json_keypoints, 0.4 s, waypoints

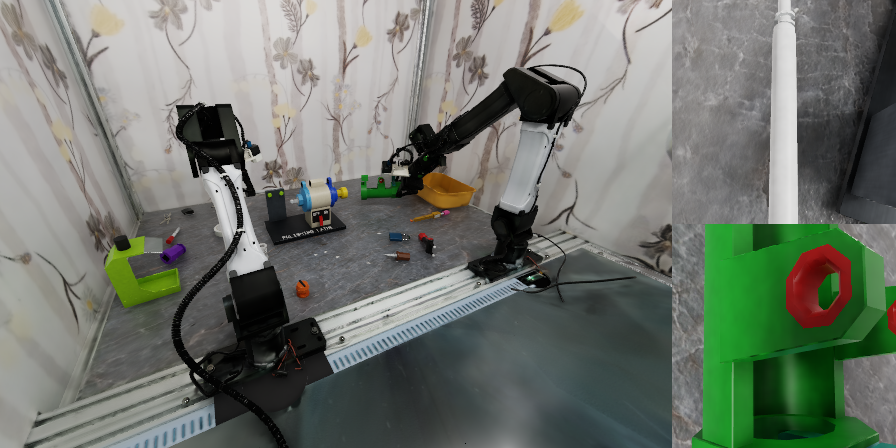R 400 -257 79, 62 16 -77, 75 -40 53, 56. L 508 236 114, 17 -59 -79, -95 -31 4, 19. Camera -328 326 430, 80 -37 -48, -42 -91 0
{"right": {"points": [325.6, -275.8, 171.3, 371.7, -241.6, 59.3, 428.8, -272.4, 99.3]}, "left": {"points": [488.6, 306.6, 209.1, 489.8, 229.9, 114.8, 527.2, 242.2, 113.4]}}

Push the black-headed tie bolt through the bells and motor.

{"right": {"points": [337.0, -275.3, 184.7, 388.0, -236.5, 81.8, 417.2, -247.9, 97.9]}, "left": {"points": [452.5, 312.8, 277.9, 456.9, 232.0, 188.7, 476.6, 235.8, 188.5]}}
